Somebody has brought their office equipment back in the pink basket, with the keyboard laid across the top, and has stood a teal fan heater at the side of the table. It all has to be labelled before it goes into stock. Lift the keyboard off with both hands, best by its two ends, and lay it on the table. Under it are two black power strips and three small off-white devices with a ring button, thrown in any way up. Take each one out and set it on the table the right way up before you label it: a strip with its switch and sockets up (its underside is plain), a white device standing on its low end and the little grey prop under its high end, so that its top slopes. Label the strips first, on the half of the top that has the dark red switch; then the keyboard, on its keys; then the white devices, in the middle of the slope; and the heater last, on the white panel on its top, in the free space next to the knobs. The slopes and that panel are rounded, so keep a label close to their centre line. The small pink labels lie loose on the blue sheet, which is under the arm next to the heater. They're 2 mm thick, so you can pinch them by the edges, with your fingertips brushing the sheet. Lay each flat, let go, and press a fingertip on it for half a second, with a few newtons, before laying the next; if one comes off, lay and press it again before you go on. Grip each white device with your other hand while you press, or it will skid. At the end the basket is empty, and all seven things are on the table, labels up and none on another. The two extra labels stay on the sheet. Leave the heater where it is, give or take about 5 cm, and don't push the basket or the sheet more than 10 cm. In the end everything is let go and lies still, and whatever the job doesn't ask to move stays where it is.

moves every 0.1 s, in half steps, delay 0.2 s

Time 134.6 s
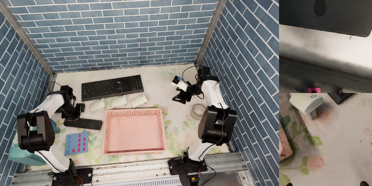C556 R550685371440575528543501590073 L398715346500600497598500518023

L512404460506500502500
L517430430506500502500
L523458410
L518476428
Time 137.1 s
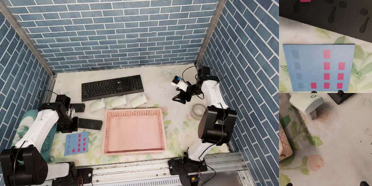C556 R550685371440575528543501590073 L405701322500600499599500517023

hold
L501528503
L501558503
L501556503
L502560508
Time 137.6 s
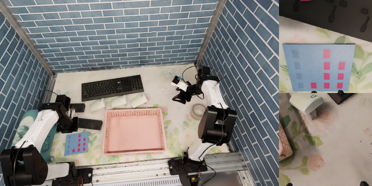C556 R550685371440575528543501590073 L405703321500600499599500517023

L501558517
L502562516
L502558511
L502548516
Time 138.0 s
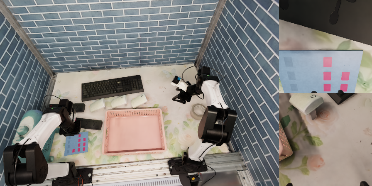C556 R550685371440575528543501590073 L406711320500600498599500517023

L501540513
L502534511
L502526508
L500520507
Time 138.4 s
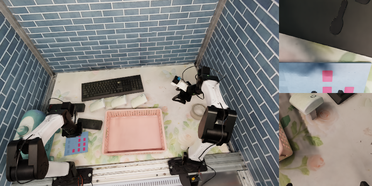C556 R550685371440575528543501590073 L406717321500600499599500517023

L501516506
L502514501
L501514498
L501520498
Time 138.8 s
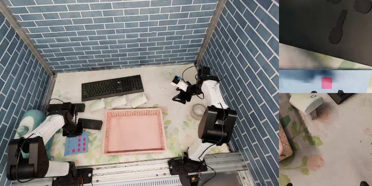C556 R550685371440575528543501590073 L406718322500600500599500517023

L501524498
L500524500
L501520503
L501514503
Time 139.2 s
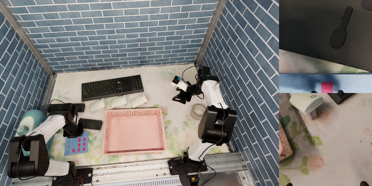C556 R550685371440575528543501590073 L406721321500600499599500517023

L501508503
L502506501
L501506498
L501506498
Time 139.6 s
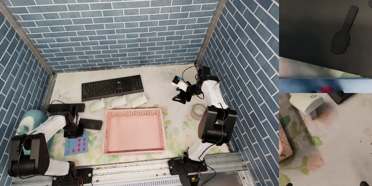C556 R550685371440575528543501590073 L406722321500600499599500517023

L501506498
L501506498
L501506498
L501506498
L501506498
L500506500
L500506500
L500506500
L500504500500498500485
L500502500500498500485
L499502497498498499492
L501502496
L501502496
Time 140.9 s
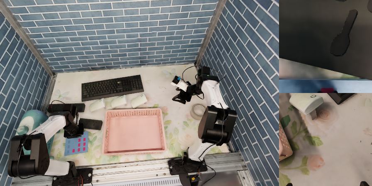C556 R550685371440575528543501590073 L406722322500600499598500518011

L499502497
L499488497
L498474499
L497426501
L497380505
L493342514506498502500
L489328509508494503500
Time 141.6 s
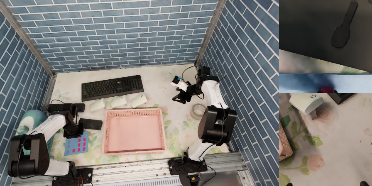C556 R550685371440575528543501590073 L406719322500600497598500518011

L485332497503490502500
L479338488499488502500
L462352504499486502500
L445366519499486502500
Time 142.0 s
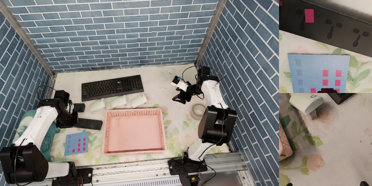C556 R550685371440575528543501590073 L404694328499600505598499520011

L435408529494488501500
L437440533494494501500
L440458532496498502500
L457466522
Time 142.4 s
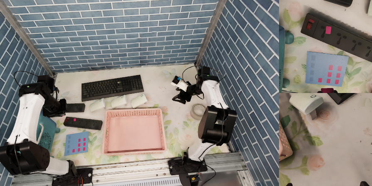C556 R550685371440575528543501590073 L395676336498600508595499530011

L454470530503502502500
L449476538503500502500
L437480552505498503500
L448482542505500503500
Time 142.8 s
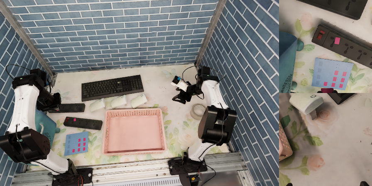C556 R550685371440575528543501590073 L389674341498600506595500532011

L452492540507500504500
L448498542509500504500
L438504555511498505500
L446502549509500504500
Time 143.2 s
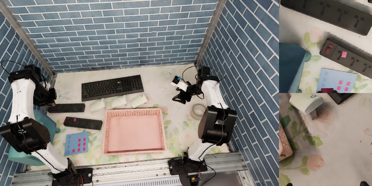C556 R550685371440575528543501590073 L379675349497600506593500536011

L453514546511500505500
L457524543511500505500
L453534546513498506500
L459534537509498504500
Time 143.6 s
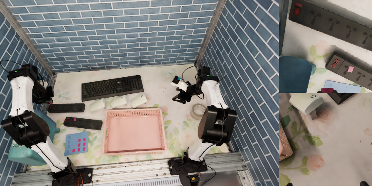C556 R550685371440575528543501590073 L372679356497600507592500539011

L467540528508498503500
L476534522509498504500
L481530518509498504500
L481522518509498504500
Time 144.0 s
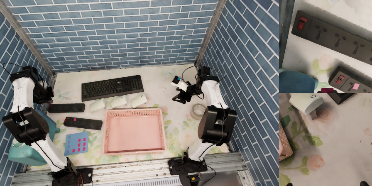C556 R550685371440575528543501590073 L367687360496600509591500541011

L481512518511498505500
L482508517509498504500
L484508513508498503500
L484504513507498504500
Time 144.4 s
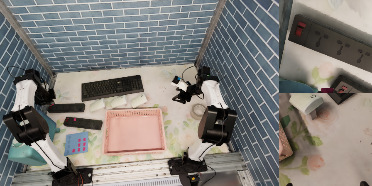C556 R550685371440575528543501590073 L366693361495599510591500541011

L485508512507498504500
L486510507505498503500
L487506506
L488498507
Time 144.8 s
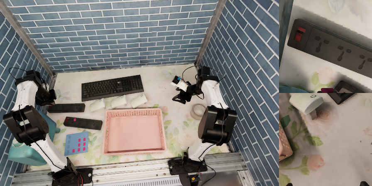C556 R550685371440575528543501590073 L365696363494599512591500542011

L488492507
L489492505
L489494502
L489494502
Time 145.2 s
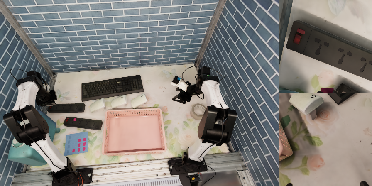C556 R550685371440575528543501590073 L365697363494599513591500542011

L491494503
L493494503
L498494503
L498494503
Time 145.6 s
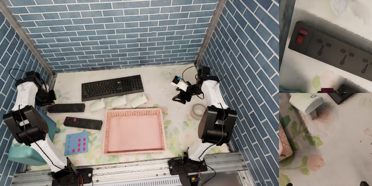C556 R550685371440575528543501590073 L364697363494599513591500542011

L498494503
L498494503
L498494503
L498496503
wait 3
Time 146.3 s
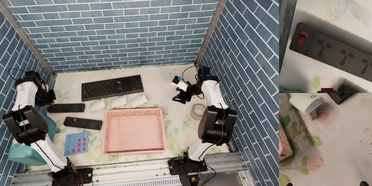C556 R550685371440575528543501590073 L364696363493599514591500542011

hold
L497526512490500493500
L492554523481500490500
L495552518481500490500
L502560504476500489500
L505548496478500490500
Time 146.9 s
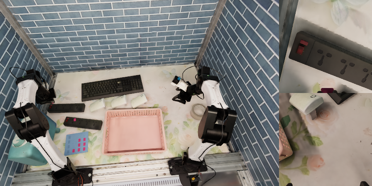C556 R550685371440575528543501590073 L362700368494599511591500542011

L503538502482500491500
L507540497486500493500
L510538488487500494500
L512532486491500496500
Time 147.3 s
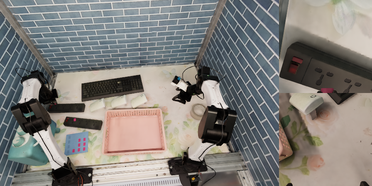C556 R550685371440575528543501590073 L360708371498600503591500542011

L510528488492500497500
L512528486493500496500
L512524486493500496500
L510520488495500497500
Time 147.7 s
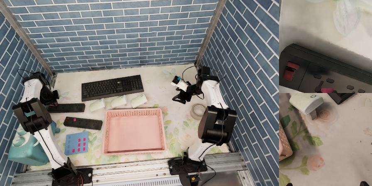C556 R550685371440575528543501590073 L361711370499600501591500542011

L510516488495500497500
L510518488494500498500
L510520488492500497500
L509520489495500497500
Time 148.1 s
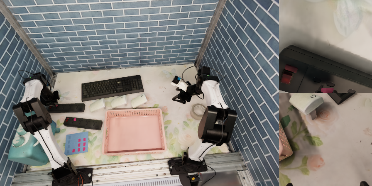C556 R550685371440575528543501590073 L361713370499600501591500542011

L508522491
L508524491
L508524491
L507520493
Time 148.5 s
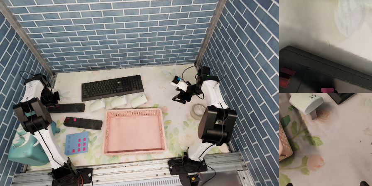C556 R550685371440575528543501590073 L361715369500600500591500542011

L507516493
L507514493
L507514493
L508514491
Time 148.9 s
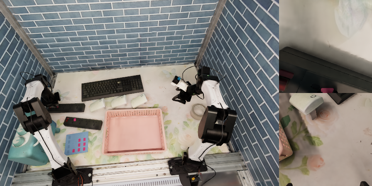C556 R550685371440575528543501590073 L361715369500600500591500542011

L507514493
L507514493
L507514493
L507514493
L507514493
L507514493
L507514493
L507514493
L507506493497500498513
L507498493497500498513
L509498494497502498509
L509500494
L507480497
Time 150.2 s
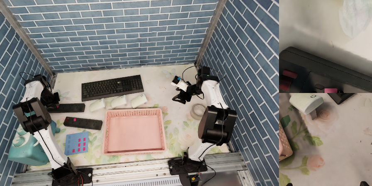C556 R550685371440575528543501590073 L360715369499600500590501543023

L504460501
L503440502
L501428506
L504448498
L508472491493500496500
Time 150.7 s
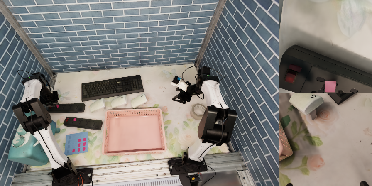C556 R550685371440575528543501590073 L359711370499600501590501543023

L524494492492500494500
L537498503493502496500
L530504505
L524510504
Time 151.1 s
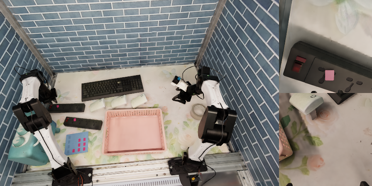C556 R550685371440575528543501590073 L360707371499600500590501543023

L512518500
L507516497
L504510501
L503508502
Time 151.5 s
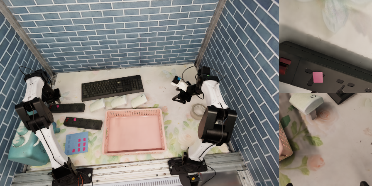C556 R550685371440575528543501590073 L363709371500600498591501541023

L503512502
L503512502
L503510502
L504506501
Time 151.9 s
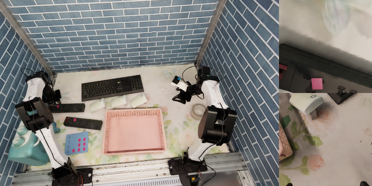C556 R550685371440575528543501590073 L363712371500600498591501541023

L504500501
L504496501
L504494501
L504494501
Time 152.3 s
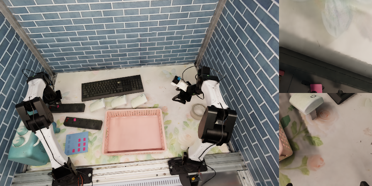C556 R550685371440575528543501590073 L363714371500600498591501541023

L506494499
L506494499
L504494498
L503494499
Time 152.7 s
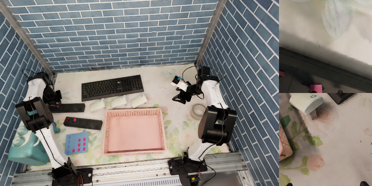C556 R550685371440575528543501590073 L363714372500600499591501542023

L501496498
L501496498
L501496498
L501496498
L500496500
L500496500
L500496500
L500496500
L499496502
L499504502
L499512502
L501518498500500500500
L501520498498500499500
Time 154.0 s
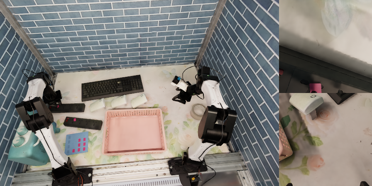C556 R550685371440575528543501590073 L364714371501600498591500542023

L502516501
L503520499497500498500
L502526497
L503530495495498497500
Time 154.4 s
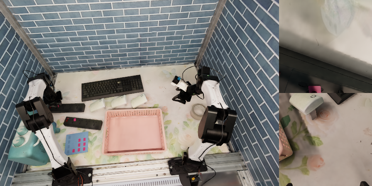C556 R550685371440575528543501590073 L364715371501600497591500542023

L503530495495500497500
L503528495495500497500
L503528495495500497500
L503528495495500497500
L505528496495500497500
L505528496495500497500
L503528495495500497500
L503528495495500497500
L504528493495500497500
L504528493495500497500
L504528493493500496500
L504528493493500496500
L504526493493500496500
L505526496495500497500
L505528496495500497500
L500514500498500499500
L498502503500500500500
L498486503
L497470505502500501500
L497444505
L496420507
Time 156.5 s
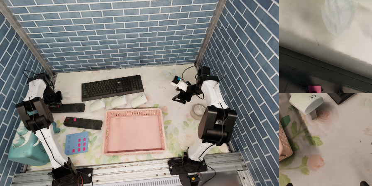C556 R550685370440575528543501590073 L364715370501600498591500542023

L506404494
L520402477
L546412442494506498500
L566402421497510501500
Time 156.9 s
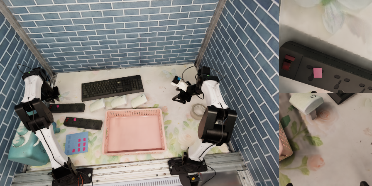C556 R550685370440575528543501590073 L363704372500600500591500542023

L573396419503512502500
L566400429508512503500
L555420438508510503500
L553448437503510502500
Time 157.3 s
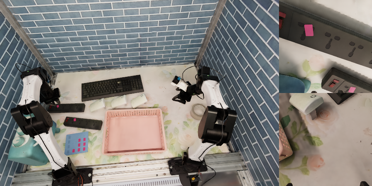C556 R550685370440575528543501590073 L373694361502600496592500539023

L558462433503510502500
L560464434505512503500
L558470438508510503500
L555480443509510504500
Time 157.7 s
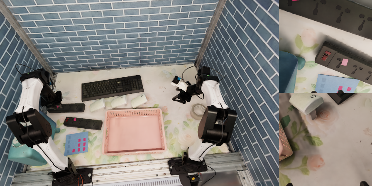C556 R550685370440575528543501590073 L383688350502600495594500533023

L555490443509508504500
L536490467509506504500
L533498472511504505500
L535506468511504505500
